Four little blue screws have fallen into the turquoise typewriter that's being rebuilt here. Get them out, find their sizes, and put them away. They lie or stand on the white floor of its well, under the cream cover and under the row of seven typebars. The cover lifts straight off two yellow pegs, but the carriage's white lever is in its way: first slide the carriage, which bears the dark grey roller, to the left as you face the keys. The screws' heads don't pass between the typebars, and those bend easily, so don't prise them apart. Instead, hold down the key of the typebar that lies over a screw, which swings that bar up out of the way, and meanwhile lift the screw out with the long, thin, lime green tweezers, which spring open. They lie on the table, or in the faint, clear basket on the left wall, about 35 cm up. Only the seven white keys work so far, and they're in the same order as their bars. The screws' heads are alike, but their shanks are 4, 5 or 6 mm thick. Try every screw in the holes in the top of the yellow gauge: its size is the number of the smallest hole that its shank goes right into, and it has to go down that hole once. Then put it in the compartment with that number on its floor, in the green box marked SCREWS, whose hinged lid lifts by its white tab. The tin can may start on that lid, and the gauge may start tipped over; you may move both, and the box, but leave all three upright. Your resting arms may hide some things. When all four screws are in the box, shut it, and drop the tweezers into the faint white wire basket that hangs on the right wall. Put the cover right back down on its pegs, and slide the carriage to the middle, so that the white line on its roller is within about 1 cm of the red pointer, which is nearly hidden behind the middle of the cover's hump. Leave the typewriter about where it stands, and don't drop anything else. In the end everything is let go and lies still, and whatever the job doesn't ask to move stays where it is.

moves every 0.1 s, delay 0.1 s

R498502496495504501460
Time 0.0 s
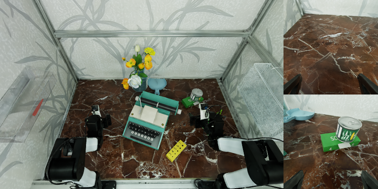C552 R585699369490542590598491515097 L434704369483543588598501519096

R497503492490508501460
R492495489486514502460
R487483490485517503460
R486476490484521504460
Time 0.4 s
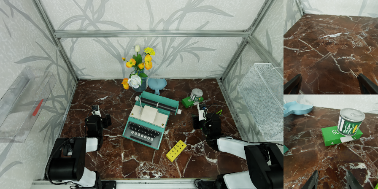C552 R582699367495550586599493511039 L434704369483543588598501519096

R490479487481523504471
R493487483478525503486
R494491481476526503500
R491495483477526503500
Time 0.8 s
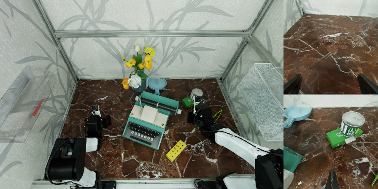C552 R574689366504561579600499495000 L434704369483543588598501519096

R488501486477526502500
R487515491483519500500
R487523496489513499500
R490521497494508498500
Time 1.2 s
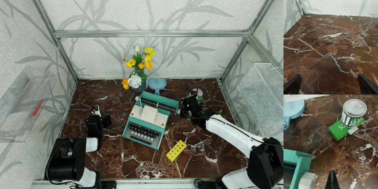C552 R566688366514575565597501477000 L434704369483543588598501519096

R488511502497505498500
R483498508501504499500
R480493512502503499500
R478494512502503499500
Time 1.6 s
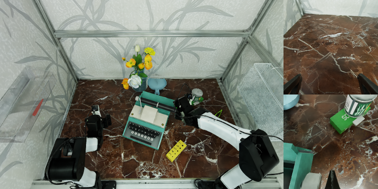C552 R561693366517578560597499474000 L434704369483543588598501519096

R476496511501503498500
R472496512
R471496512
R471496512
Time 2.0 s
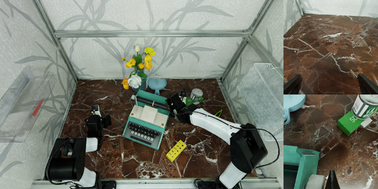C552 R554693369519578560596497473000 L434704369483543588598501519096

R471497512
R472497512
R472497512
R478497510
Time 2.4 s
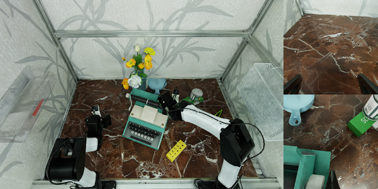C552 R545693373519578560596497473000 L434704369483543588598501519096

R483497508
R489497506
R492497504502501500500
R494497503
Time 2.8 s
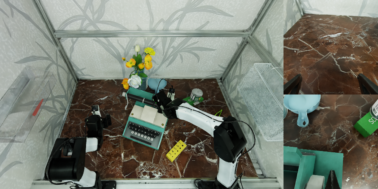C552 R540693375518578560596498473000 L434704369483543588598501519096

R496498502
R496497502
R496498502
R496498502
R496498502
R496498502
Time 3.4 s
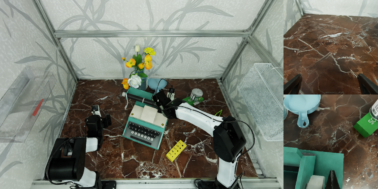C552 R540693375519577560596498472000 L434704369483543588598501519096

R496498502
R496498502
R496499502
R496499501
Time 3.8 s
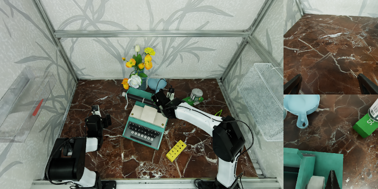C552 R540692375521577560596497472000 L434704369483543588598501519096

R496499501
R496499502
R496499502
R496499501
R496499501
R496499501
R503495499 L509499497496503500500
R510492496500498501500 L517499494492506500500
R526486494500496501540 L535487492489510501500
R541479492500494501540 L549474492488514502500
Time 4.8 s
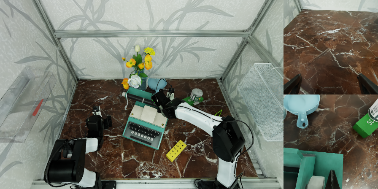C552 R541692375521577560596496472007 L436706367485549586599502516096

R556478504501490501540 L559465492487516502500
R562480518502486500540 L559468487484514503500
R576492524499485496540 L559477482480512504500
R582500524497484494531 L559482478478511504500
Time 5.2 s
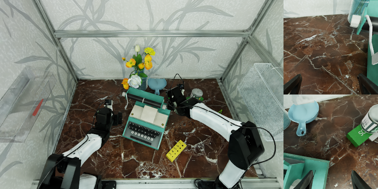C552 R554685379511575565598503480073 L458692367502554584600504496096

R577502520496481494515 L559483477477510505500
R572501518496480495506 L558485478476509505500
R566501517497481496500 L559491480474508506500
R561503518497483496500 L558494480474508506500
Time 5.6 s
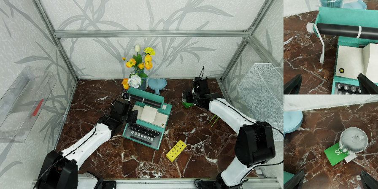C552 R580684390505575566600501491095 L482683364514568572597504478096

R538513516497488497500 L557496484475507505500
R520526512496492497500 L557496486476507504500
R508531501494495498500 L544504491481506503500
R504527496494497498500 L532513494485504502500
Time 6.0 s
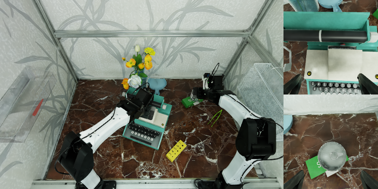C552 R593686398501574568600500499095 L504679363518581555594501467096

R506516493495499499500 L513518493489502502500
R507512491495500499500 L505515496493500502500
R507512489494500499500 L502506496496500501500
R508513488494500498500 L502500498
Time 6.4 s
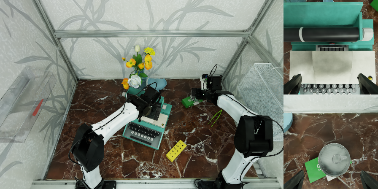C552 R592688400499573568600500501095 L509684362517587547594501465096

R508513488494500498500 L502499498
R508513488494500498500 L503499498
R508512488494501499500 L503499498
R506512488494501499500 L503499498
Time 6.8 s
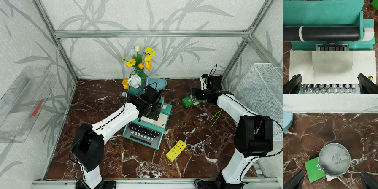C552 R592689399499574567600499502095 L509685362517587546594501465096

R504511490495501499500 L502499498
R504507493497501500500 L502499498
R504502497
R503499499
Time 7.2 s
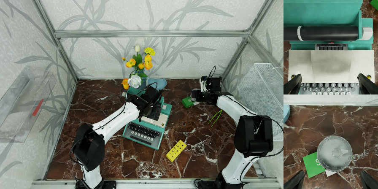C552 R592692397499577564600499502095 L509684362517588545594500465096

R501497501
R500497501
R500496501
R500496501
R500497501
R500497501
R500497501
R500497501
R500497501
R500499505 L502503503501500499500
R500502510 L503506506
R500508516502500500500 L505514509
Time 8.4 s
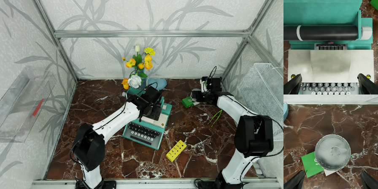C552 R593692396500577563600499502095 L510685362517588545594500465096

R500515523 L506521511501501499500
R500521526 L505524512
R500523527 L503526510
R500519524 L501521507
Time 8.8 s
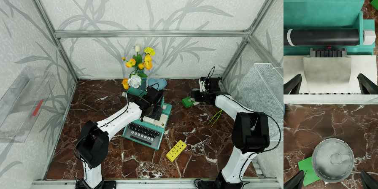C552 R593697400500577563600499502095 L512689364518587545594499465096

R500515524 L499517505
R500510520 L498510504
R500508517 L497507503
R501505512502500500468 L496506502
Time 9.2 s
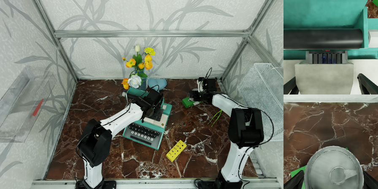C552 R593702405500577563600499502095 L513693365519587546594499465096

R501503510501500500468 L496507501
R501503509501500500482 L495508501
R500503509501500500493 L495506501
R500503508501500500493 L496504501
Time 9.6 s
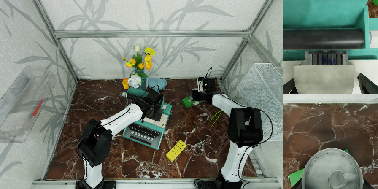C552 R593702405500577564600499502070 L513694365519587546593499464096

R500503508501500500493 L499501501
R500503507
R500503504
R500503501
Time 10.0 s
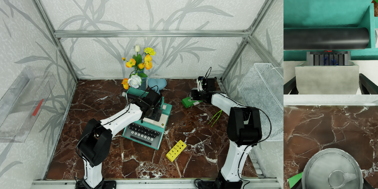C552 R593702407500576565600499502070 L512695366518587546593499464096

R500503500
R500503499
R500503499
R500503499
R500503499
R500503499
R501503499
R500503499
R500502499
R500502499
R500502499
R500502499
R500502498
R500502498
R500498497498500500490 L500500500500499500476
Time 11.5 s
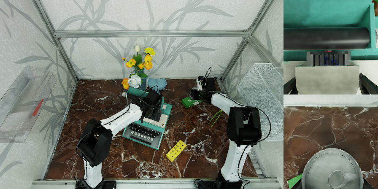C552 R593702408500576565600499502070 L512695366518587546593499464096

R500493496 L500500500500499500476
R511486502497502500490 L499500500500500500487
R522479509498503499490 L500499500500500500493
R541477520499508499490 L500500500500500500493
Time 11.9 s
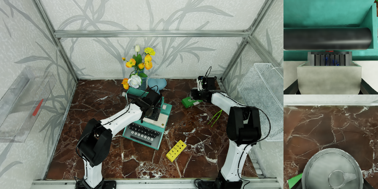C552 R594702408500577563600499501070 L512695366518587546594500465080

R555477527501510499490 L501499500500500500493
R563484529502512500490
R565492526502512500490
R552503519502509500490
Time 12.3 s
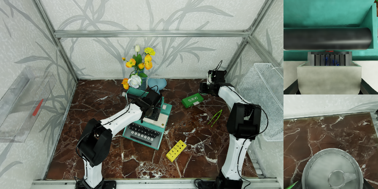C552 R613699418508577563599499488070 L512695366518587546594500465080

R540508516502507500490
R519513510503503500490
R505514509504501499490
R496505507505499499490
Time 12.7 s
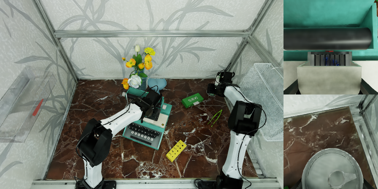C552 R628708420514579560598499479070 L512695366518587546593500465080

R495501506505499499490
R495499504503499499490
R494499503
R494499501
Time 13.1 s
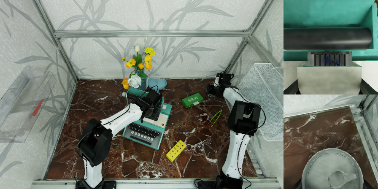C552 R628710422514577562598499479070 L512695366517587546594500465080

R494499501
R494499500
R494499500
R493499500
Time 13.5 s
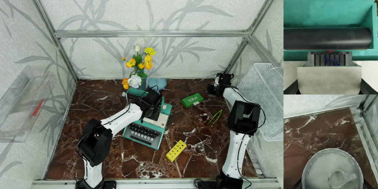C552 R628710422515577562598499479070 L512695366517587546594500465080

R494499499
R494499499
R496499498
R497499497
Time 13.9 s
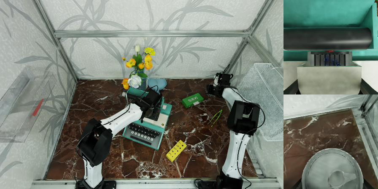C552 R627710423514576563598498480070 L512695366517587546594500465080

R498499497
R498499497
R499499497
R499499497
R499499497
R499499497
R500500498
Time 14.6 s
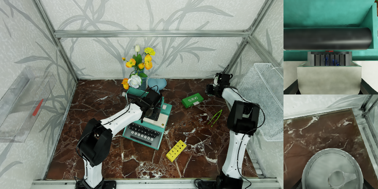C552 R627710422515576563598498480070 L512695366517587546594500465080

R500499498
hold
hold
hold
hold
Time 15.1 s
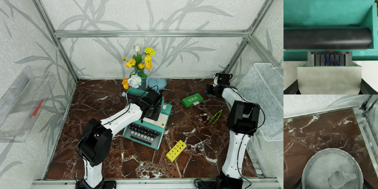C552 R627710422514577563598498480070 L512695366517587546594500465080

hold
hold
R501500500500500500527 L499497499
R501500500500500500527 L498494499499500501490
R501498502502500500518 L498486498
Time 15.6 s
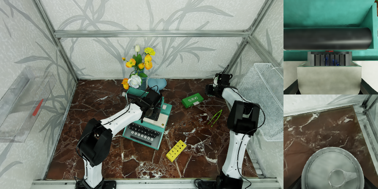C552 R626711421514578561598498480086 L512695366517587546594500465080

R503492508505500500500 L498480497
R503490509505500499500 L492471494
R503490510506500499500 L486464492497499502490
R502487505505500499500 L467457488498497501490
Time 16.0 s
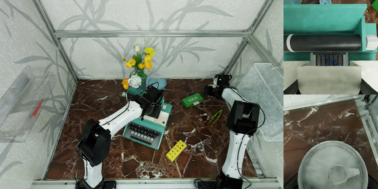C552 R626713420514579560598498480095 L512688366518587545594500465080

R501484500504500500500 L450452485499495501490
R499479489 L429459482499493501490
R498472482 L422466481500492501490
R497457481503499500500 L420487480499493502490
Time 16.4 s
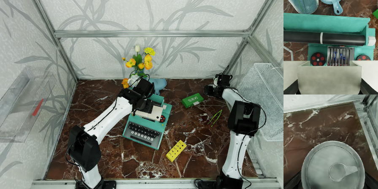C552 R626711418514578561598498480095 L498674365516586548596498472080

R496448484504498500500 L422502482498494503490
R485458478507490500460 L425517486498495503490
R473475470510481500460 L428523491500496502490
R460500458512472500460 L433530496502496501490
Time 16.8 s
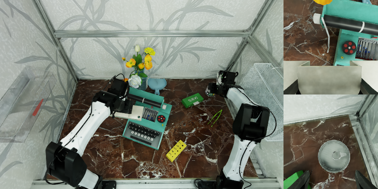C552 R623696413511574567599500484067 L471674362508588548599499485080

R452511458516466499460 L438533501504497501490
R449513458519463499460 L444539506506497500490
R448508461522462499472 L447543510507498501490
R455504472521467500488 L452546512508498501490
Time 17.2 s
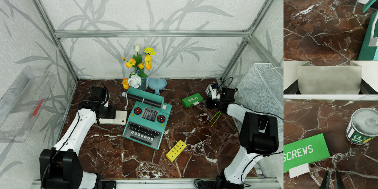C552 R608705393488570571599503514006 L448688360502589546600499496080

R462505480519472500500 L454548516508498501490
R476507496515482500500 L467551514506499501490
R486511505510489500500 L478552511504501501490
R493512509506494500500 L492539507504503501490
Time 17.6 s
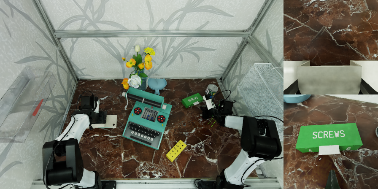C552 R598710386470560574593500537000 L433705362499588547600500504080

R495517505501497500500 L498526505504503500490
R497513502 L499513504504502500490
R497508501 L500509501503502500490
R497508500 L500507498
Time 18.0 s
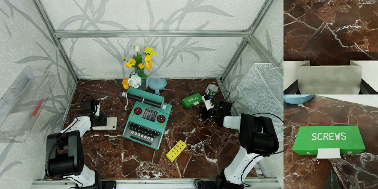C552 R597712387469557576592498539000 L433712363499588548600499503080

R497509500 L500508495
R497509499 L500508495
R497510499 L500508494
R497508499 L500508494499502500517
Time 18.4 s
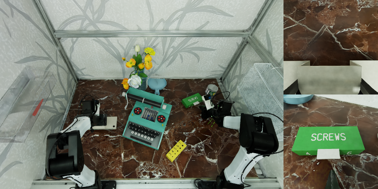C552 R597712387469557576592498539000 L433712364499587550600500502080

R497504500 L500508493499502500517
R498500501 L500507494499501500513
R498499501 L501504496
hold
